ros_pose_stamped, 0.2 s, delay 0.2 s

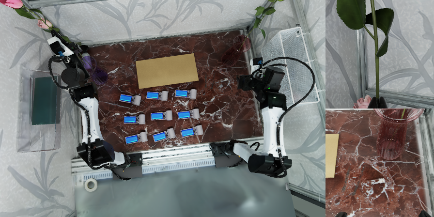R 360 -370 246, 66 1 -75, 0 -100 -1, 75. L 528 424 492, 85 36 38, 40 -92 -3, 3. Camera 108 72 1103, 16 -2 -99, -11 -99 0
right_pose: {position: {x: 0.3596, y: -0.3701, z: 0.2456}, orientation: {x: -0.936, y: 0.000, z: -0.352, w: 0.004}}
right_gripper: {position: 0.0751}
left_pose: {position: {x: 0.5283, y: 0.4243, z: 0.4919}, orientation: {x: -0.546, y: -0.100, z: -0.813, w: 0.178}}
left_gripper: {position: 0.0029}

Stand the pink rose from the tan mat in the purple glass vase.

right_pose: {position: {x: 0.3595, y: -0.3701, z: 0.2457}, orientation: {x: -0.936, y: 0.000, z: -0.352, w: 0.004}}
left_pose: {position: {x: 0.5295, y: 0.4213, z: 0.4346}, orientation: {x: -0.540, y: -0.112, z: -0.809, w: 0.206}}
left_gripper: {position: 0.0000}
